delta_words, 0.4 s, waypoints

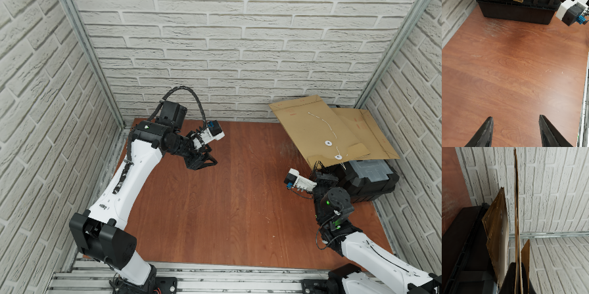R 336 652 453, 13 -2 99, 2 -100 -2, 5. L -27 596 445, 67 70 24, 34 0 -94, 51. Camera 889, 1 78 63, 100 -1 0

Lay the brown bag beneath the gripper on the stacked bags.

R right 42 down 9 away 12 tipnear 2 cw 17 tipright 2 close 5 L right 2 tipright 1 open 1
